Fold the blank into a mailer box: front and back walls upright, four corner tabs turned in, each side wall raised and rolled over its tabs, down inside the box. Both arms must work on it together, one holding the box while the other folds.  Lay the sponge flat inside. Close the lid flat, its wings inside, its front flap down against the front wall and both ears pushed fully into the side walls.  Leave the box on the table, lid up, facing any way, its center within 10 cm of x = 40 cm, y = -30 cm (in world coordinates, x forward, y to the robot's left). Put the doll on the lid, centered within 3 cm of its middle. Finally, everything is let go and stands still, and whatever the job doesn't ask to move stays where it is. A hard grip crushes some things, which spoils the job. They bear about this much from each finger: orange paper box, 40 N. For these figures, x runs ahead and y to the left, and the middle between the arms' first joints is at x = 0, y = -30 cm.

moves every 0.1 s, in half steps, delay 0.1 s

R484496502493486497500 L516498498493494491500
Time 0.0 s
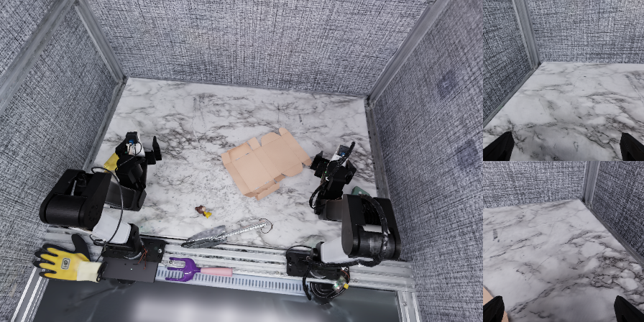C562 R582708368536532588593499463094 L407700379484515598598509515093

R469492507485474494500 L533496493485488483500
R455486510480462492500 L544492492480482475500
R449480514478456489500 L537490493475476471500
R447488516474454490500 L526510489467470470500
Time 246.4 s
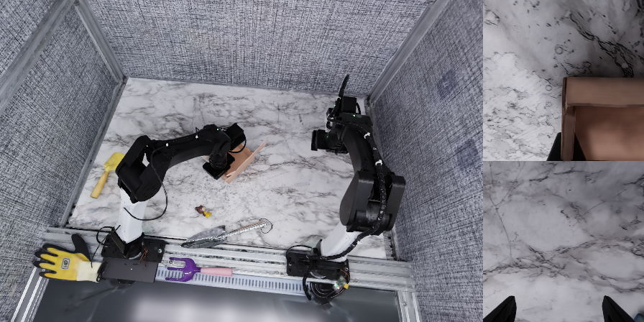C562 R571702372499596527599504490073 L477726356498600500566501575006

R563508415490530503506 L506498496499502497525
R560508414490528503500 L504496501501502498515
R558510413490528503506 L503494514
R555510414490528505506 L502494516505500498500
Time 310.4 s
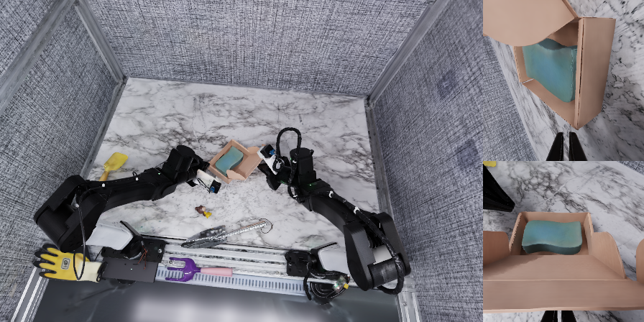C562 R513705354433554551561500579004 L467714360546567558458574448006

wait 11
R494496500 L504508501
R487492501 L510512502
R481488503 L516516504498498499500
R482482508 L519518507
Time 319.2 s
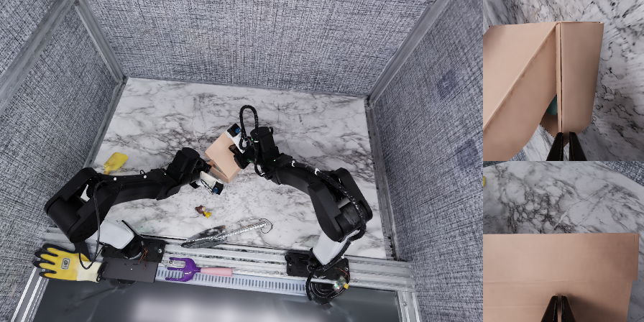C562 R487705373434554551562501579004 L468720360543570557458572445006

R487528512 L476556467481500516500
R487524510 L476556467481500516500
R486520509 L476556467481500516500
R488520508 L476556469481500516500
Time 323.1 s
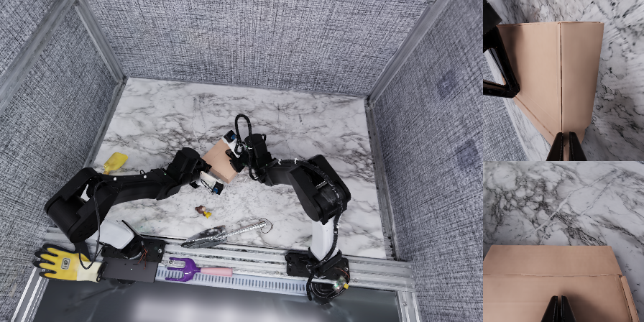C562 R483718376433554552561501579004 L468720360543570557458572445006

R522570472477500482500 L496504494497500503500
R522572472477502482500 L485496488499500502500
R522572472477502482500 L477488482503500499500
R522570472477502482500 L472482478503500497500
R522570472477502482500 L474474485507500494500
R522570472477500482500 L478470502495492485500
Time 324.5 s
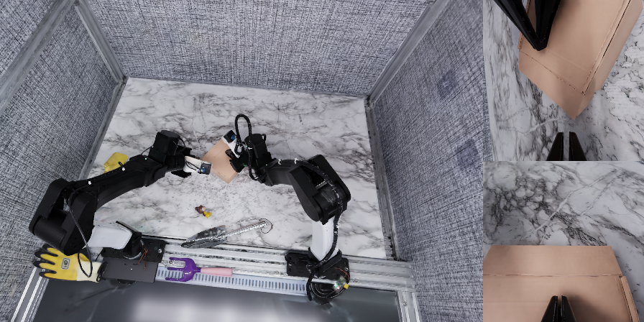C562 R483718376433554552561501579004 L458711365548574548486560421006

R522572472477502482500 L499484513454480469500
R522570472477502482500 L508486514453480473500
R522570472477500482500 L514490514451478477500
R522570472477502482500 L518496515450478480500
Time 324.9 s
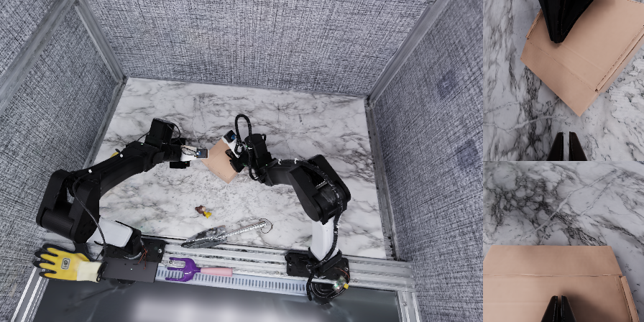C562 R483718376433554552561501579004 L457709368552577537502542409006

R520572471477500482500 L518500515448478484500
R520570471477502482500 L518500515448476484500
R522570472477502482500 L516500515448476486500
R522570472477502482500 L516500513448476486500
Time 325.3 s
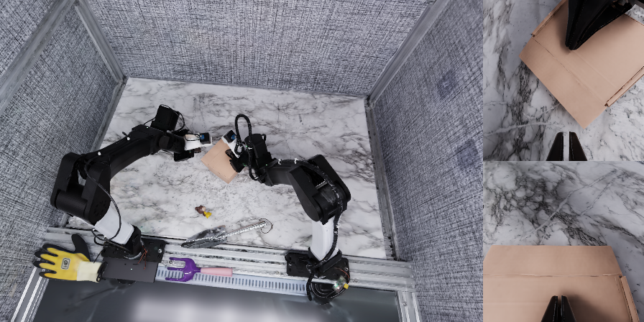C562 R483718376433554552561501579004 L459709373553581525515520403006

R522572472477500482500 L516500513448476486500
R522570472477500482500 L515502510448474486500
R522570472477502482500 L515502510448474486500
R522570472477502482500 L515502510446474485500
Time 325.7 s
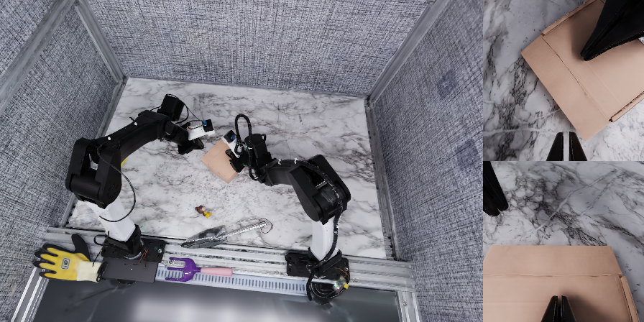C562 R483718376433554552561501579004 L462709377555583513527497404006

R522570472477502482500 L516500513446474485500
R522570472477502482500 L522504511447474488500
R522572472477502482500 L526506506446474490500
R522570472477502482500 L530512499449474493500
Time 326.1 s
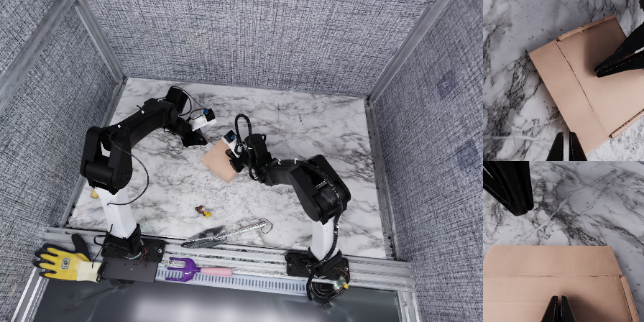C562 R483718376433554552561501579004 L464710381558582502539474412006

R522570472477502482500 L531514497452476496500
R522570472477502482500 L531512493458480497500
R522570472477500482500 L524506492471486497500
R522572472477502482500 L523504490475490497500
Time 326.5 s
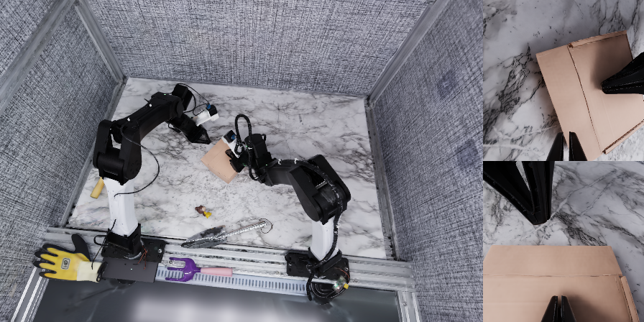C562 R483718376433554552561501579004 L467713384558581493549458424006

R522570472477502482500 L523504492477492498500
R522570472477502482500 L524506499477490498500
R520570471477500482500 L525510497477490498500
R520570471477500482500 L526510495475490499500
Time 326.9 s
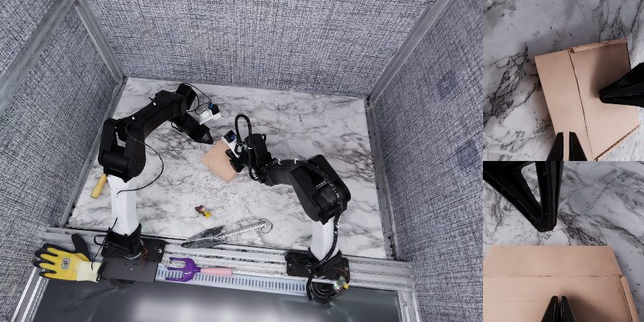C562 R483718376433554552561501579004 L469714384558580489554452431006

R522570472477502482500 L522506494479494498500
R522572472477502482500 L517504494484496496500
R522572472477500482500 L511502489489498496500
R522570472477500482500 L510500491493500497500
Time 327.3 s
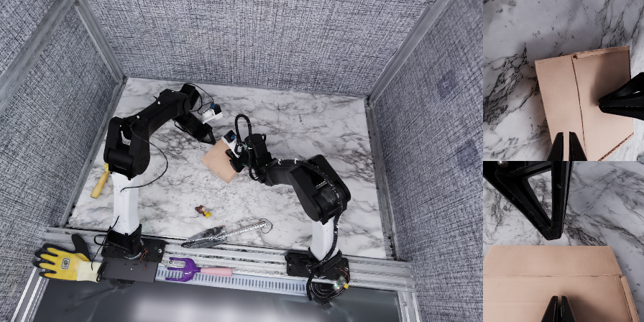C562 R483718376433554552561501579004 L471715384558580486556448436006

R522570472477502482500 L509502493493500497500
R520572471477502482500 L509502493495502496500
R522572472477502482500 L509502495
R522570472477502482500 L506500496
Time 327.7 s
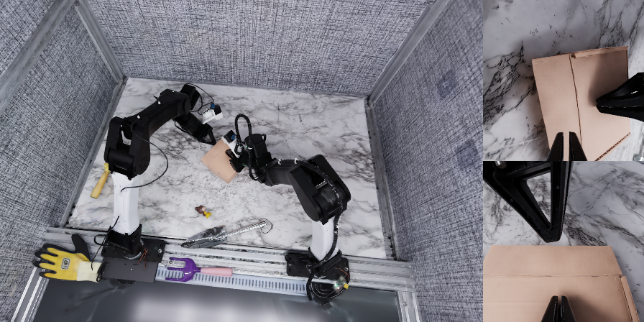C562 R483718376433554552561501579004 L471715384559579484556446438006

R522570472477500482500 L503500499
R522570472477502482500
R522572472477502482500
R522570472477502482500
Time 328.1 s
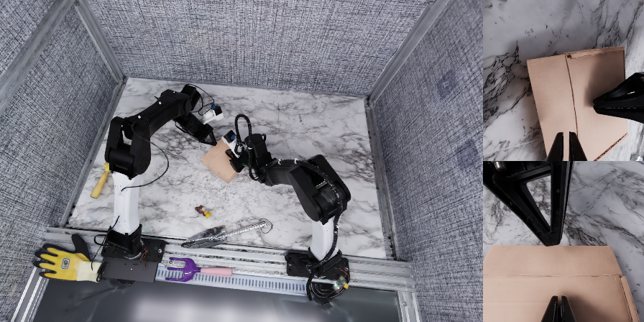C562 R483718376433554552561501579004 L472715383560578483556444438006

R522570472477502482500 L500504500
R522570472477502482500 L500508500
R522570472477502482500 L498512499
R522572472477502482500 L501518498
R522572472477502482500 L499522497
R522570472477500482500 L500526496
R522570472477502482500 L498528493
R522570472477502482500 L498528493
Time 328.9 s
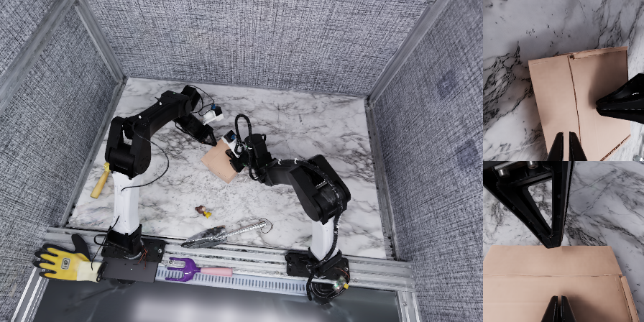C562 R483718376433554552561501579004 L472716383560578484555445438006

R522572472477502482500 L498526495
R522572472477500482500 L497526497
R522570472477500482500 L498526499
R522570472477502482500 L499526497
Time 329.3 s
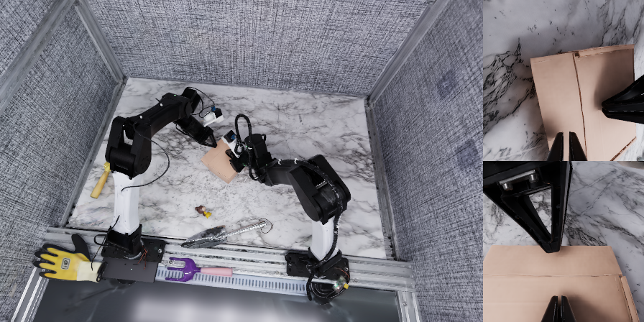C562 R483718376433554552561501579004 L472718383560578484555445438006

R522570472477502482500 L500528496
R522572472477502482500 L500526494
R522572472477502482500 L500528494
R522570472477502482500 L501528492
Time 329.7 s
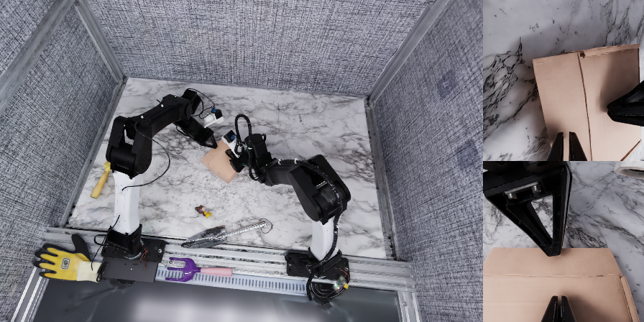C562 R483718376433554552561501579004 L472720383560578484555444438006

R522572472477502482500 L501528492
R522572472477502482500 L501526492
R522572472477502482500 L498522493
R522572472477502482500 L498520493
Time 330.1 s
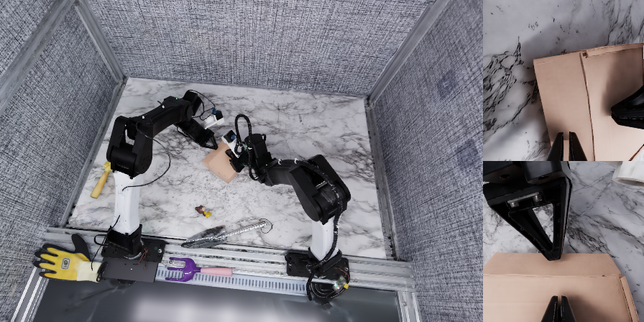C562 R483718376433554552561500579004 L473722383561578484555445437006

R522572472477502482500 L498518493
R522572472477502482500 L498518493
R522572472477502482500 L497518492
R522572472477502482500 L496514494
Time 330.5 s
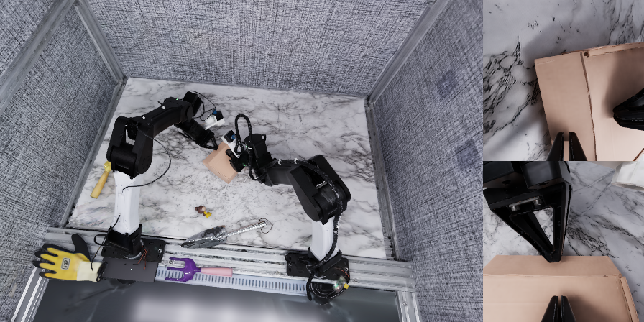C562 R483718376433553552561500579004 L473723382561578484554445437006

R522572472477500482500 L497510497
R522572472477502482500 L497508497
R522572472477502482500 L497506497
R522572472477500482500 L497506497
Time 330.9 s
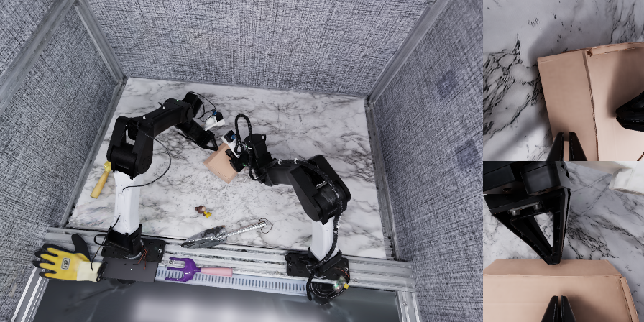C562 R483718376433553552561500579004 L473723382561578484555444437006

R522572472477500482500 L497506497
R522572472477502482500 L497504497
R522572472477502482500 L497504497
R522572472477502482500 L496502499
R522572472477502482500 L497502497
R522572472477502482500
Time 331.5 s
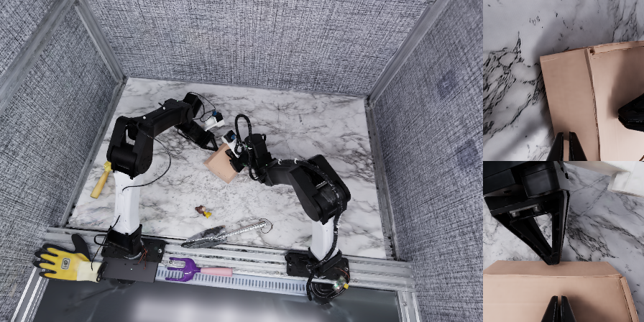C562 R483718376433553552561500579004 L473724382561578484555445437006

R522572472477502482500
R522572472477502482500
R522572472477502482500
R522572472477502482500
